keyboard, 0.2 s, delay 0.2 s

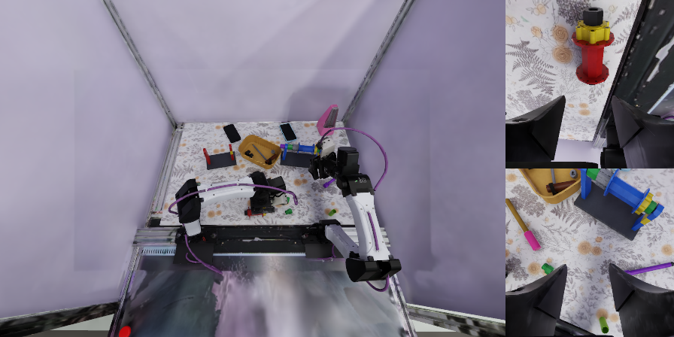R 263 706 420, -32 59 74, 90 -5 43, 54. L -6 838 291, 5 100 5, 11 5 -99, 62. Camera 958, -2 86 51, 100 2 0

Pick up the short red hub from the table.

R> x1 L> f5 s1 x1
